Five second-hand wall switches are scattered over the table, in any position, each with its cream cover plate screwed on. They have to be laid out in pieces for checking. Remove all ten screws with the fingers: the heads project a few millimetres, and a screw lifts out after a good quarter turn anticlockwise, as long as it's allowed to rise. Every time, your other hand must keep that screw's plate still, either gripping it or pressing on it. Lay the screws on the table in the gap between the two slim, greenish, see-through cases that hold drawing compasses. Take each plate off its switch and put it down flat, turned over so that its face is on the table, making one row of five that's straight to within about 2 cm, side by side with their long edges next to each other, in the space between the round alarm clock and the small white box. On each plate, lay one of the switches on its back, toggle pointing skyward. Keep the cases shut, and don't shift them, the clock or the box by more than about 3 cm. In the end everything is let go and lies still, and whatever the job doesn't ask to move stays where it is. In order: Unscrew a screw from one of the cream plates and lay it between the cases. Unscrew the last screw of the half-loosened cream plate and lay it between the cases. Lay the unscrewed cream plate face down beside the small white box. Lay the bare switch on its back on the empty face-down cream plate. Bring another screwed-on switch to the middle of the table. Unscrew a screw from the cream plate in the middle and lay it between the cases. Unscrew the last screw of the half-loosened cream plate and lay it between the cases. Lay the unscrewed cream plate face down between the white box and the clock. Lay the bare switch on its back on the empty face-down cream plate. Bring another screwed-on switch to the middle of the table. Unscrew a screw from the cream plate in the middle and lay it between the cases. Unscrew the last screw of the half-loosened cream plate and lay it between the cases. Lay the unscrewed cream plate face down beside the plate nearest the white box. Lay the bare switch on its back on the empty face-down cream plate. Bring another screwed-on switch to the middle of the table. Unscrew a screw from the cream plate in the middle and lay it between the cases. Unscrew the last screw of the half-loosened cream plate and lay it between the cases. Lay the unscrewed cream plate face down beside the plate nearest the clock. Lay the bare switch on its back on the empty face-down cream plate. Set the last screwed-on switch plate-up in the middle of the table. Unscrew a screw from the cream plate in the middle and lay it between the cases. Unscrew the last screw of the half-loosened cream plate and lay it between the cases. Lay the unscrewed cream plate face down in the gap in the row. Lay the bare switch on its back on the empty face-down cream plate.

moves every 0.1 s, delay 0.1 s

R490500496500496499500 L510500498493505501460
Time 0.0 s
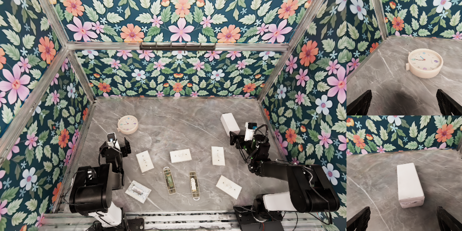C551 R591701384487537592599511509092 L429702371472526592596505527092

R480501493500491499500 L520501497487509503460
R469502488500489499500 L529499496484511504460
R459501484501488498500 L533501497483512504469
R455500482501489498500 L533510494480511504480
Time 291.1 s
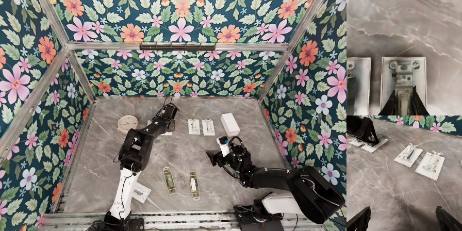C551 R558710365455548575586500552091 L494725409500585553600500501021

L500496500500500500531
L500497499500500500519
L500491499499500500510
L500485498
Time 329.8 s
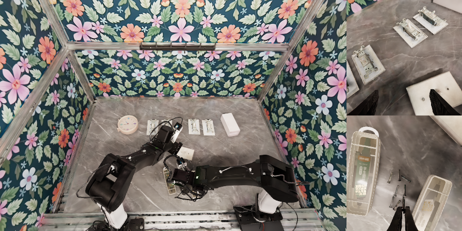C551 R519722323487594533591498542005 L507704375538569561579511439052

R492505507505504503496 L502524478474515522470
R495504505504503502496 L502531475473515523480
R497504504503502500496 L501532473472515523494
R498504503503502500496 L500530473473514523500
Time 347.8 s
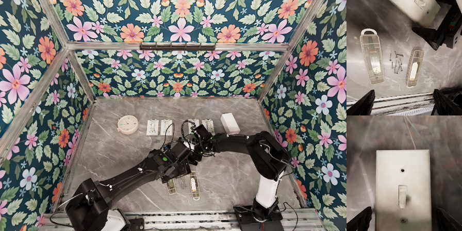C551 R524727363454588513529501596082 L511696327534593515589463526091

R499497501501500501460 L515448494485504470500
R500497501500500501460 L514447494485504469500
R499488501500500501460 L514445494485504469500
R499479501500500501460 L514443495486504468500
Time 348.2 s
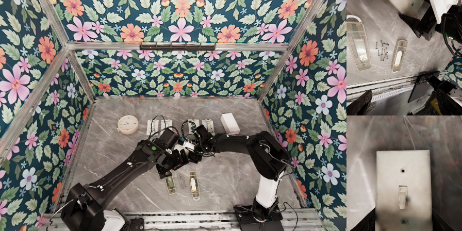C551 R524726363454588513529501596066 L512687328553585504579449534091

R500466501505498504460 L514441495486505468500
R500453502510496508490 L513441495486504468500
R506448500515494513490 L513440495486504468500
R512452495517492515490 L513442495485504468500
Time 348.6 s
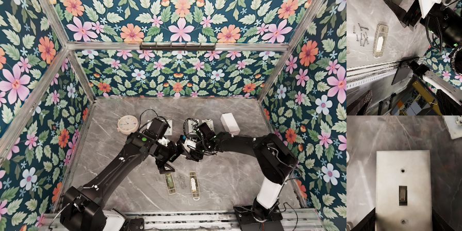C551 R525716363448583518527496596066 L513672329575566494562434543091

R516458492518490517490 L514442496484503468500
R514458494520489518490 L514441497484503468500
R512456494521488519490 L518442498485503467500
R510453494522488520490 L521441499486503467500
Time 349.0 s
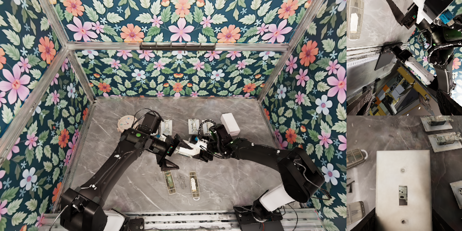C551 R533707360436573525522486596066 L516662329587548488546429554091

R507452490523488520490 L522453496488503471500
R505451487523487520490 L521461493491504475500
R501450484523487520490 L515466493497504481500
R499449483523487520490 L510468494501505486500
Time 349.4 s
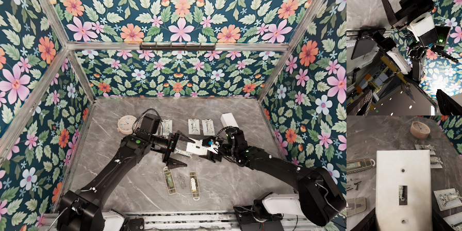C551 R538693355420551532517468593066 L522656330596525486528431567091

R496450480522488519490 L505470495504505489500
R494450479522488519490 L502475492504506492500
R493450478522488519490 L501479491504506493500
R492451478522489520490 L500481490504506494500
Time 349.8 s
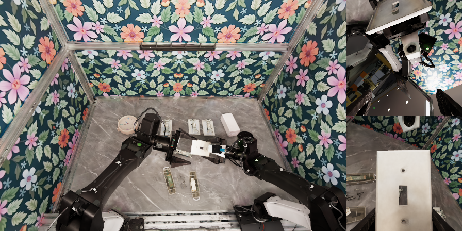C551 R537681349409529531514452587066 L523653331597520486525430567091

R492452478521490520490 L500484491504505495500
R491453479519491519490 L500488493503504496500
R492459483515493515490 L501493497501502498500
R493463485513494514490 L501497500
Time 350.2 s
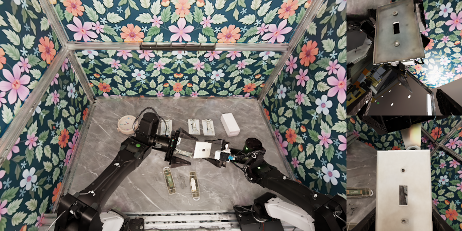C551 R536670343404508525515439578066 L523649328597516482524426563091

R494469487511495512490
R495475488509496511490
R495477490508497510490
R496481493506498509490
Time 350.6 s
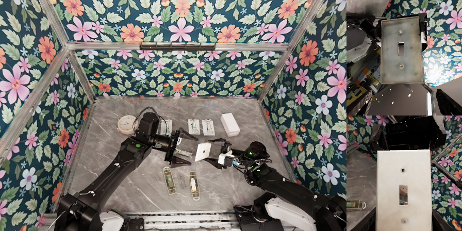C551 R534664339402498521517433572066 L523649328597516481524426563091

R497485496504499507490
R498487496505498507490 L500502501
R498487496506497509490 L500502501
R497488495508496510490 L500502501
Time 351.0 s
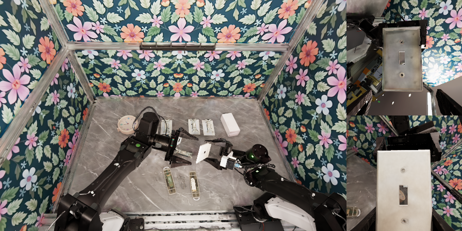C551 R533661337402490517519429567066 L523648328597516482524426563091

R497486494508496511490 L500502501
R499484495507497509490 L500502501
R500484495505499507490 L500502501
R500487497503500505490 L500502501
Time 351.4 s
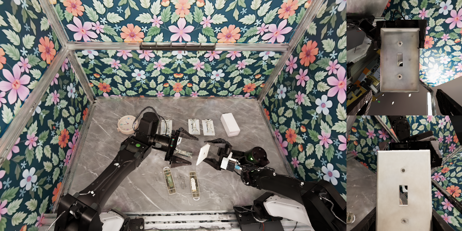C551 R533659336402483512521425563066 L523648328597516482524426563091

R500492499500500504490 L500502501
R500494500499500503490 L500502501
R499496501 L500502501
R499498502
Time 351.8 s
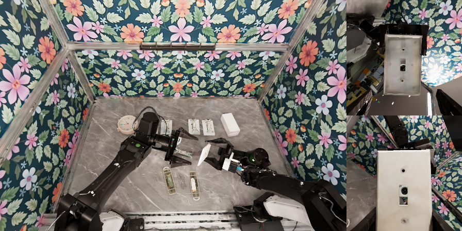C551 R533657335403480511522425562066 L523648329597516482524426563091

R499500502
R500500503
R500499503
R500499503
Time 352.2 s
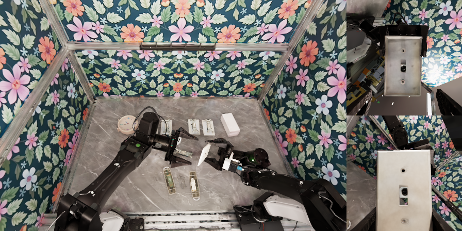C551 R533657335403480511522426563066 L523648329597516482524426563091

R500500502
hold
hold
hold
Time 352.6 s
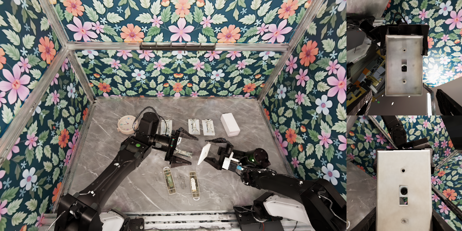C551 R533657336403480512523426563066 L523648329597516482524426563091

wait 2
L504500501
L508500501
L513501500
L515500500502500500500
L514499500
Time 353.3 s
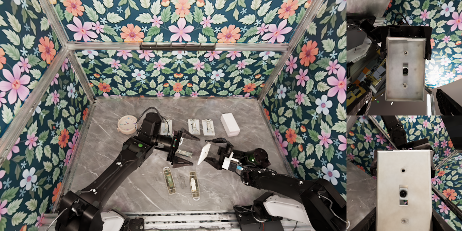C551 R533657336403479512523426563066 L526650328597517481525427564091

L512499500
L510498501
L509498500
L509499500
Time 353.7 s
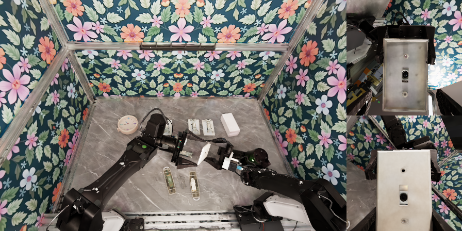C551 R533657336403480512523426563066 L529650328597517481526427563091

L507500500
L504500499
L501500498
L501500498
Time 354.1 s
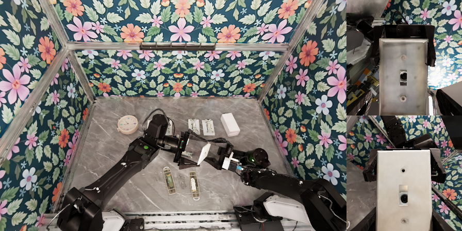C551 R533657336403480512523426563066 L531650327597517482525426563091

L500500497
L500500497
L500499498
L500499498
L500499498
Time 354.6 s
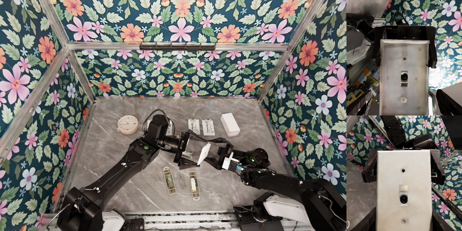C551 R533657336403480512523426563066 L531650327597518482525427563091

L500499498
L500498498
L499497498502500500482
L499497499502500500482
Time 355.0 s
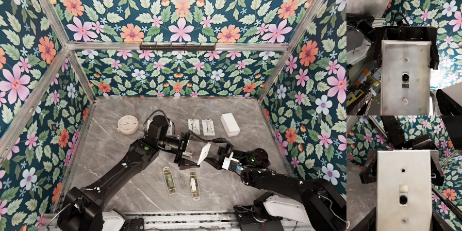C551 R533657336403480512523426563066 L531650327597517482525427563083

L499497499501500500460
L499499499500500500460
L500499500500500500460
L500499500500500500460
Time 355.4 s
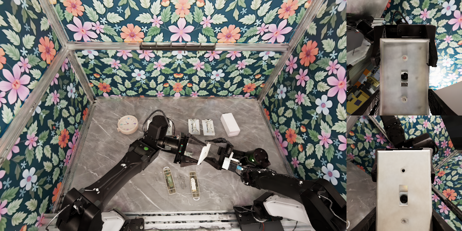C551 R533657336403480512523426563066 L531650327597517482525426563066

L500499500500500500460
hold
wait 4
R501500500500500500514
hold
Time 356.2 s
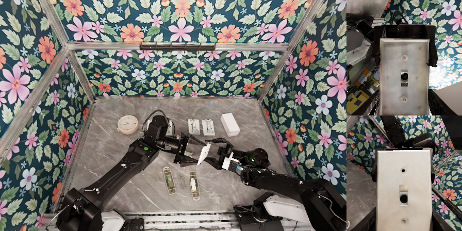C551 R533657336403480512523426563066 L531650327597517482525426563066

R502500500500500500520 L500500500
R503500500500500500509
R511502498500500500505 L491497502502500500490
R519504496 L482496505503500501490
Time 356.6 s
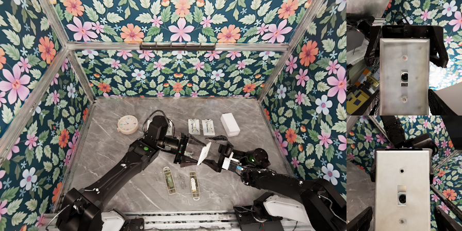C551 R533657336403480512523426563086 L531650327597518482525427563066

R527507497495503499500 L476504514507498506490
R528508496491506499500 L475513524511497510490
R522507496490505499500 L480520521510498511490
R520514503485507498500 L487535525508498515490
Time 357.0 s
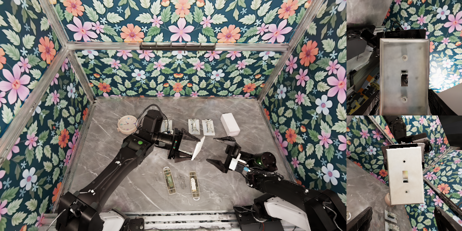C551 R542657335404478519529426561087 L524648333596524489527421555066

R519521511480509497500 L490545528508497517490
R517523513479509497500 L492541528508497516490
R517524514478510497505 L492541531510497517490
R518525517478512498505 L492540533511497517490
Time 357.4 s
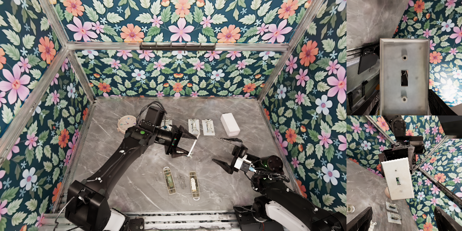C551 R547659337406482529533432566088 L523657339592538493536421550066

R517524517479512498500 L493536532510497516490
R518526519478513498500 L492539533510497517490
R519527521477514498500 L492540535511497518490
R518524519479513499500 L493536533510497516490
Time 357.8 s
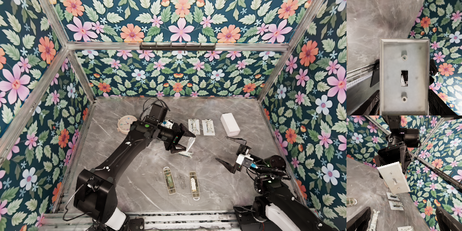C551 R552663341410489542540441570091 L522666348586551500547422542066

R518522519480513499500 L493538534510498517490
R519519519480513499500 L493540535510498518490
R518514517483512499500 L494536532509499517490
R519511517484513499500 L493539532509499518490
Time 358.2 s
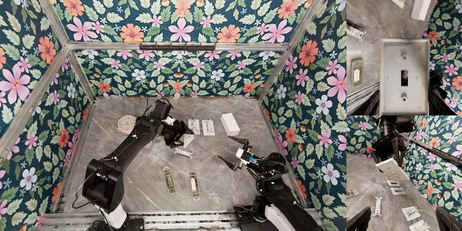C551 R558670347416499555549454574091 L521674358577563508558426534066

R519513517483514499500 L492540534509499519490
R518512516485513499500 L494537530508500518490
R519512516484513499500 L494539531508501519490
R520513517484514499500 L494541531508501520490
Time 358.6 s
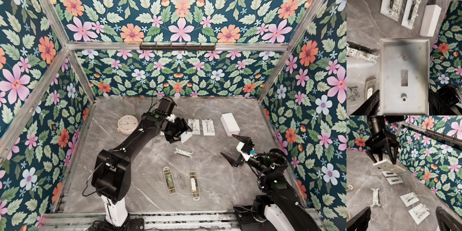C551 R563673351424509564557463573091 L519683368566574516569433527066

R518511516485513500500 L494537529508501518490
R519513516484513500500 L493540529507501519490
R521513517484514499500 L493541531508502520490
R519510516486513499500 L494538529507502519490
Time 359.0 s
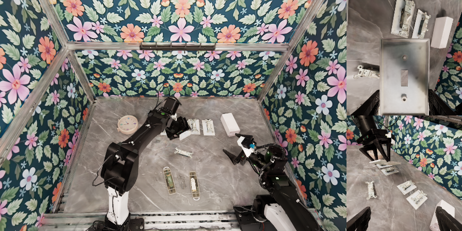C551 R569678357434522572567474569091 L519692378552582524580444520066

R519510515486513499500 L493541530507502520490
R520511515485514500500 L491542531506502521490
R519509514487513500500 L492539528506502520490
R520509515486514500500 L491542528505502521490
